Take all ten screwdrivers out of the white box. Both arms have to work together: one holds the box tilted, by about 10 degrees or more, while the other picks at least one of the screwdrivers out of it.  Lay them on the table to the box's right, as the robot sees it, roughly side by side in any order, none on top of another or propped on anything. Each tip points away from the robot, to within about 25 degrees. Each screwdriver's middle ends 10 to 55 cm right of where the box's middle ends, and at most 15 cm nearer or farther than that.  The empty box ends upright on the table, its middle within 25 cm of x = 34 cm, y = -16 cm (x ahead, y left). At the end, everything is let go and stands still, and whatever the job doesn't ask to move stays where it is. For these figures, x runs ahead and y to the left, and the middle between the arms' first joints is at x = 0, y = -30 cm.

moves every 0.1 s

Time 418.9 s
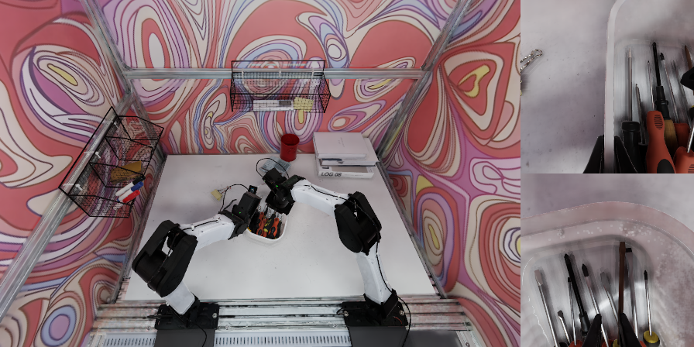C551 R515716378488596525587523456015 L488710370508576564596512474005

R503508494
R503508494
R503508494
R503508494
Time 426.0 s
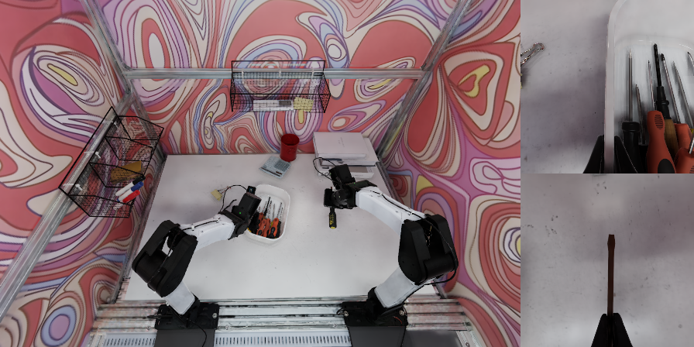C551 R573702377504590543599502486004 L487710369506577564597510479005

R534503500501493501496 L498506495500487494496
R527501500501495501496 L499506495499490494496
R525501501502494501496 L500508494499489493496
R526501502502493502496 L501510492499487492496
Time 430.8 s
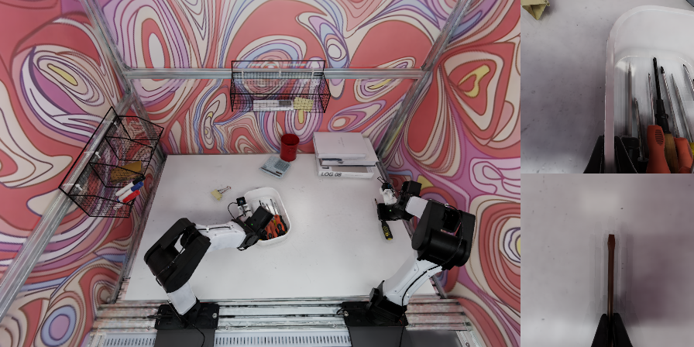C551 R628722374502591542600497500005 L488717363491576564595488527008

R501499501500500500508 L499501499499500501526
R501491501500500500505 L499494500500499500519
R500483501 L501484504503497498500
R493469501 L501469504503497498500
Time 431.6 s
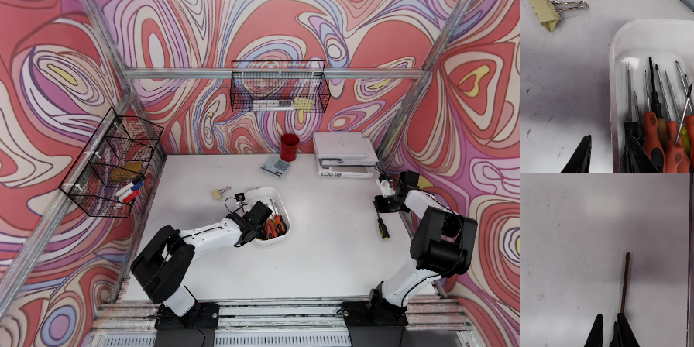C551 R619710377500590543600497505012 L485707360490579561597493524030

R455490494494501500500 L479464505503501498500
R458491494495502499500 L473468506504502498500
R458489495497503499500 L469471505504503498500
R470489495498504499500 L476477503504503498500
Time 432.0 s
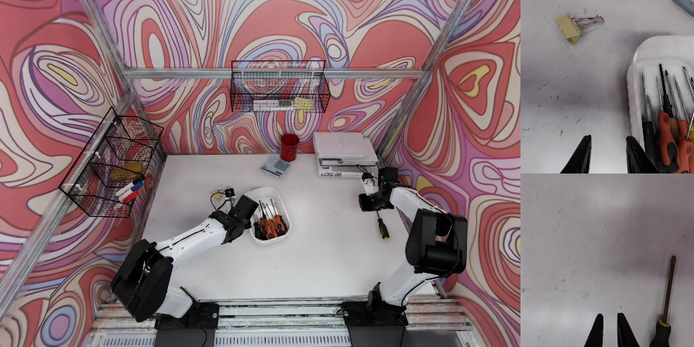C551 R604709377498592538599498510012 L476700359491579560598495521030

R471490495498504499500 L477479502504504498500
R468491495497504498500 L476479503504505498500
R462490496498503498500 L469477502504505498500
R469488498499502498500 L477478504505504498500
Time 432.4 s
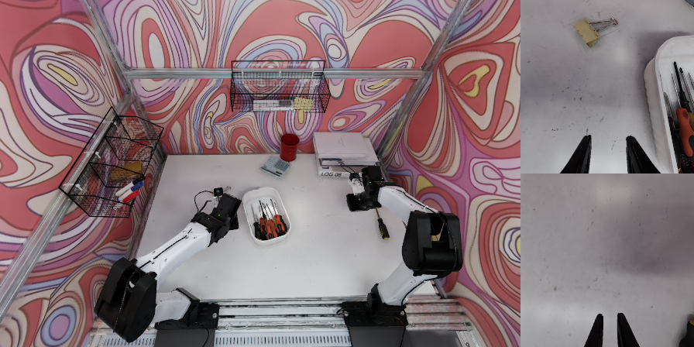C551 R591709376497594535599498512012 L466698357493580559599496516030

R471487500500503498500 L478478504505506498500
R469486501499504498500 L475480503504507499500
R463487501499503498500 L468478503504506499500
R469491500499503498500 L477478504505505499500
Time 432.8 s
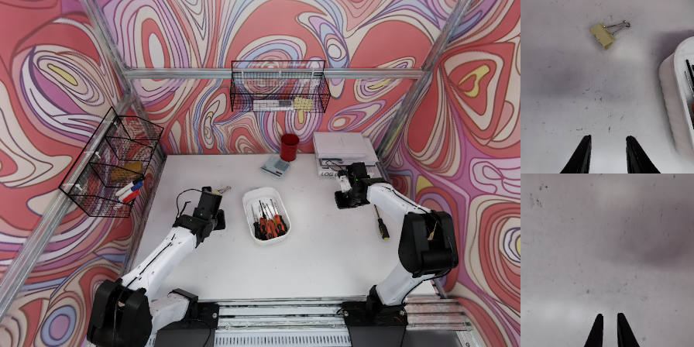C551 R579705377496593536599498515012 L455695356495581558599498511030

R470496498497503498500 L480479503505507499500
R470499497495503498500 L479480503505507500500
R464498498496503497500 L472477503506507500500
R470497498497503498500 L479478504506506499500
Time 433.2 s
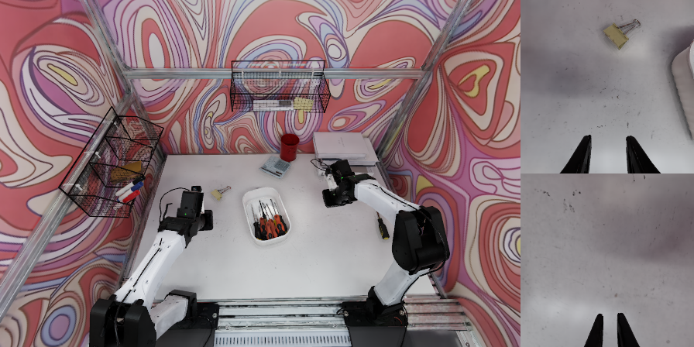C551 R567704378495594534599499517012 L446693354497582557600499506030

R470497497497503497500 L487480505506505499500
R470498498496503497500 L492480507507505499500
R465497499496503497500 L491478509508503499500
R471498497497502497500 L491477510509501499500
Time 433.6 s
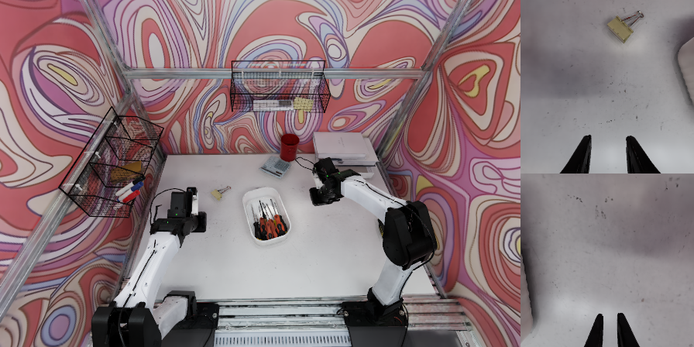C551 R555703379495595532598499519012 L443693352500584554600500500030

R471498496497503497500 L496477512509500498500
R471498496497503496500 L498476513510500498500
R464498499497502496500 L499476514510499498500
R472499497497502496500 L498476514510497498500
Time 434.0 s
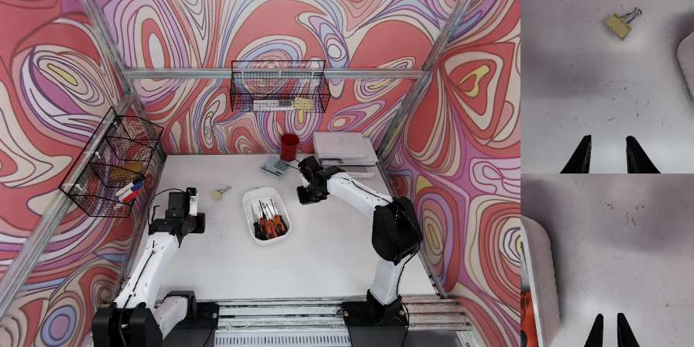C551 R543702379494595530598500521012 L443693352502584554600499498030

R472499496496502496500 L498476514510497498500
R472499496496503496500 L497476515511497498500
R465498498497502495500 L497477514510497499500
R474500496497502495500 L498483512508497499500
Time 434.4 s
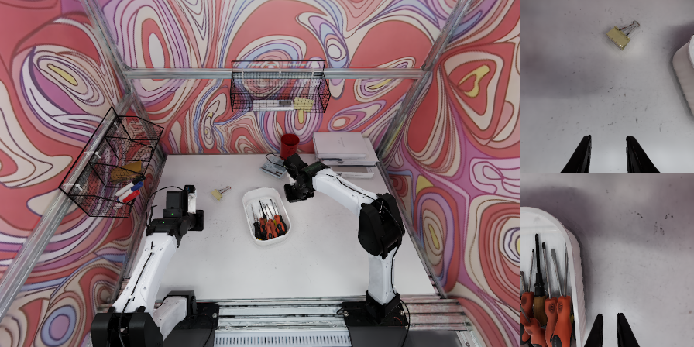C551 R531701381493596528597500523012 L442689354502581559600499498030

R475503493497502495500 L499490508505498499500
R481505493497503495500 L499496504502498499500
R481505496498504495500
R485505497498504495500
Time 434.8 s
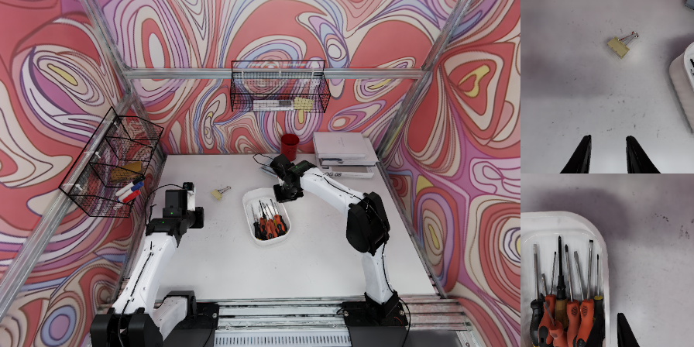C551 R522702380494596526597500523012 L442687355502579561600498500030

R487504496498503495500
R491503495499503496500
R494503496499503496500
R496504496499503496500
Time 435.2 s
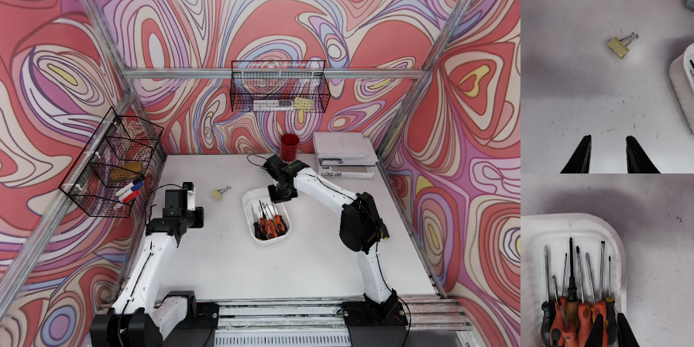C551 R517702380494597525597500523012 L442687355502579561600498500030

R495505498500502496500
R495506497500502495500
R494506497500502495500
R495504497500502496500
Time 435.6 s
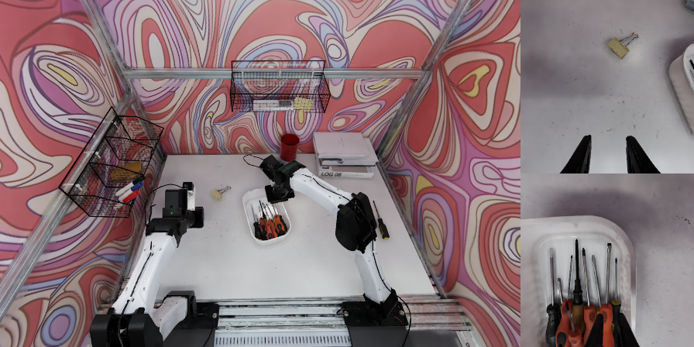C551 R514703380494597525597500524012 L442687355502579561600498500030

R499503497500503496500
R502503497500503496500
R503502498500503496500
R503503498500502496500
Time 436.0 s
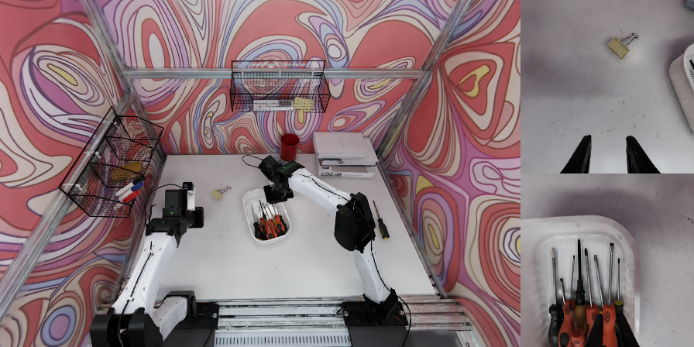C551 R514703380494597524597500523012 L442687355502579561600498500030

R503503498500502496500
R503503498500502496500
R502502498
hold
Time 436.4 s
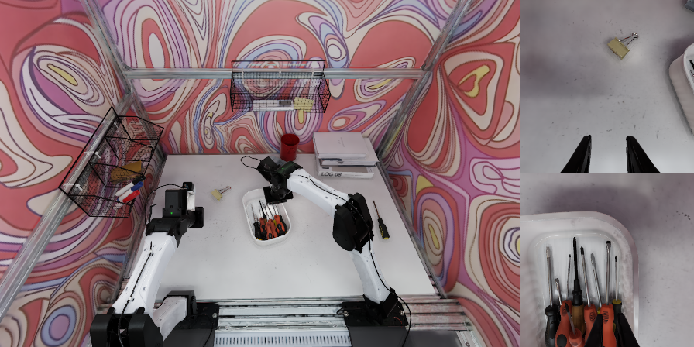C551 R514704379498597524598497521012 L442687355502579561600498500030

hold
hold
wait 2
R498505499
R496511497500501501500
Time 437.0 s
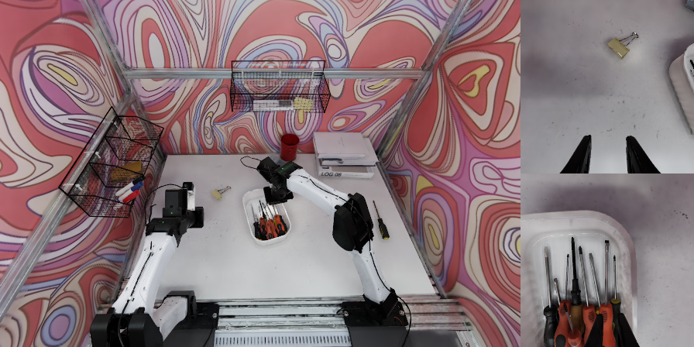C551 R515704379499597525598496521012 L442687355502579561600498500030

R495523496
R496532495
R497533496
R497521500
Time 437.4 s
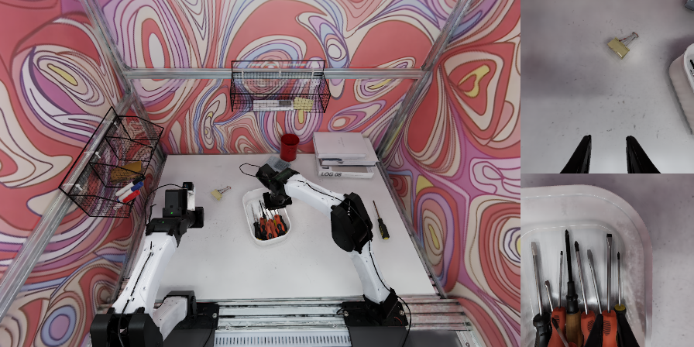C551 R514712377500597523598496520012 L442687355502579561600498500030

R496518502
R497517502
R498519500
R499519499
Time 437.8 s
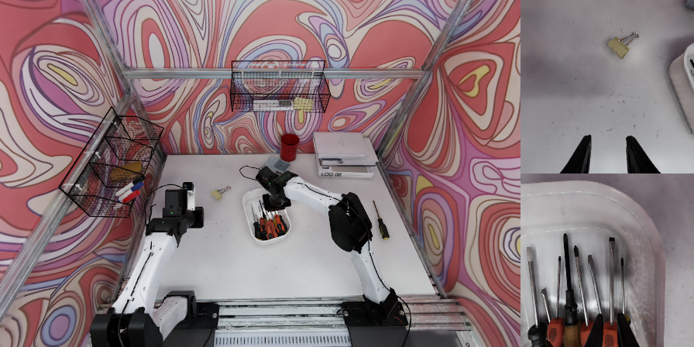C551 R514715378498597525598497520012 L442687355502579561600498500030

R500518499
R500514499
R500513499
R500514498
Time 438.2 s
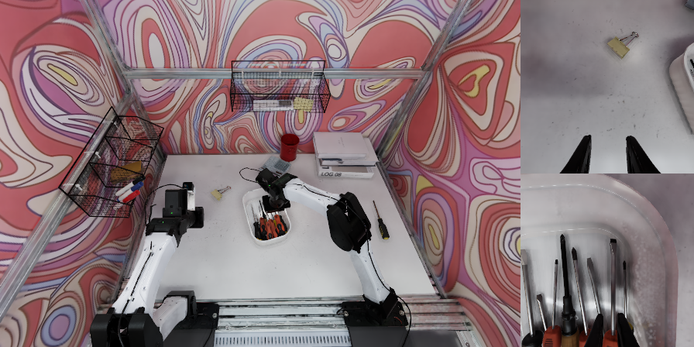C551 R513717378498597525598497520012 L442687355502579561600498500030

R501516498
R501515497
R501512497
R501509497
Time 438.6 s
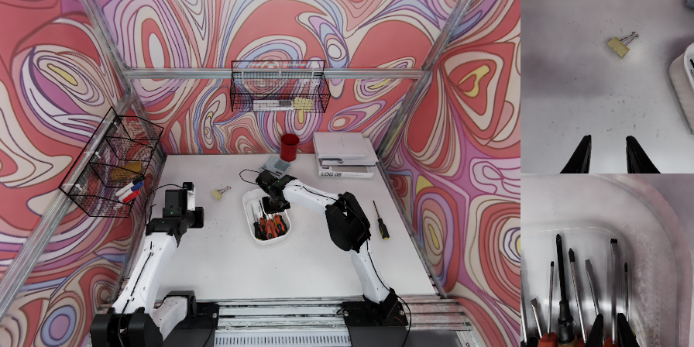C551 R513719378498597525598497520012 L442687355502579561600498500030

R501507497
R501507497
R501507497
R501506497
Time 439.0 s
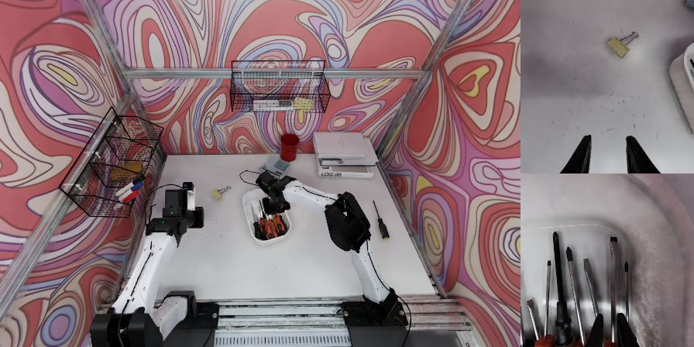C551 R513720378498597525598497520012 L442687355502579561600498500030

R500503499
hold
hold
hold
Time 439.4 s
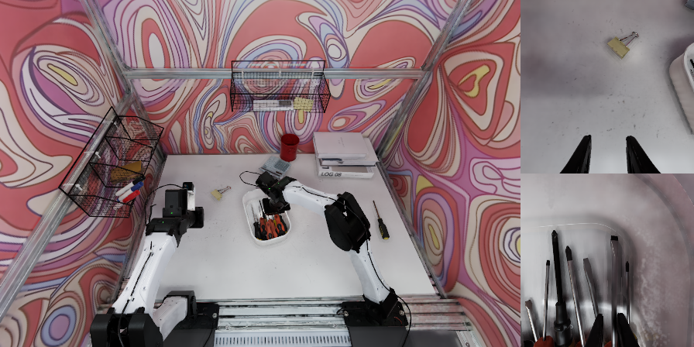C551 R513721378498597525598497520012 L442687355502579561600498500030

hold
R501501500500500500488
R501500500500500500488
R500500499
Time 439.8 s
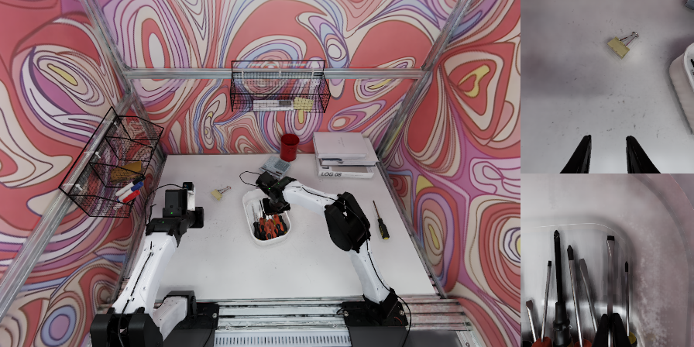C551 R514721378499597525598496520004 L442687355502579561600498500030

hold
R501496498
R502492496498500499497
R501479497
R500467498499500499497
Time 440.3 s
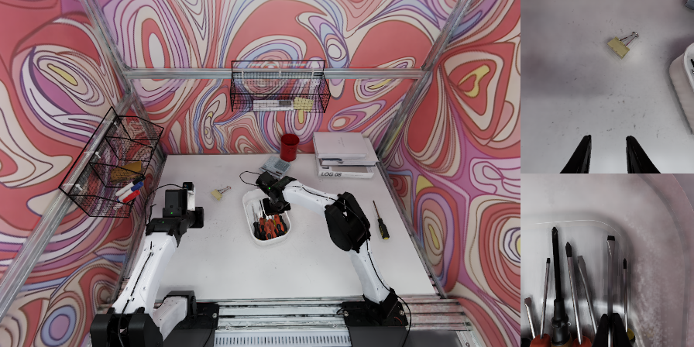C551 R514720377500597524598495520004 L442687355502579561600498500030

R494449504506501502497
R489438508513501505497
R494431508519503506497
R498419511524504509497
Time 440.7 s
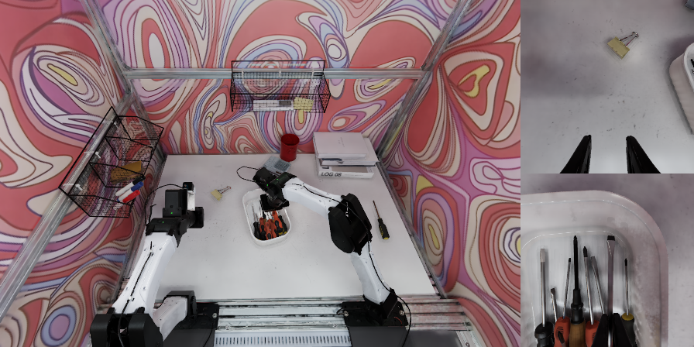C551 R512710378499595531598495519004 L442687355502579561600498500030

R501430512521504508497
R517447511517505507497
R530468509512505504497
R535479504508505502497
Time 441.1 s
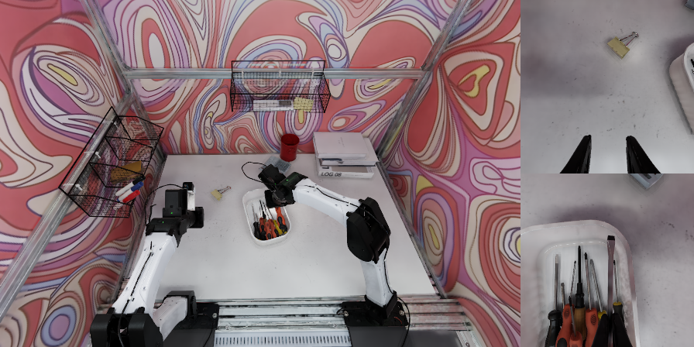C551 R516701377497591541599496516004 L442687355502579561600498500030

R539478509508505503497
R540474512510505504497
R543475509509504504497
R530475510509502504497
